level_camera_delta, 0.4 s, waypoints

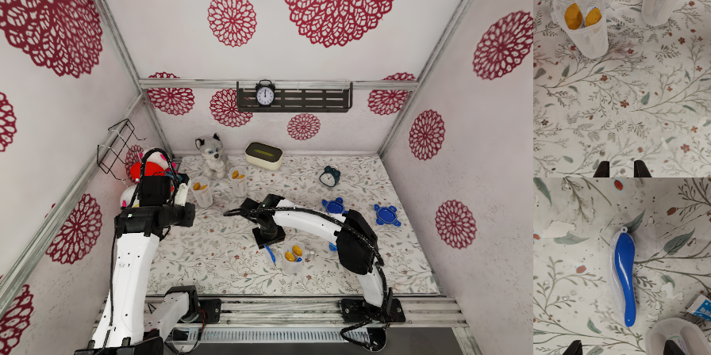R 9 788 340, 0 100 1, 93 0 36, 47. L -250 616 370, 8 82 57, 99 0 -14, 15. Camera 879, 0 77 64, 100 0 0

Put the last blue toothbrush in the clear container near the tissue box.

R499567501500494501501 L500500500500500500499
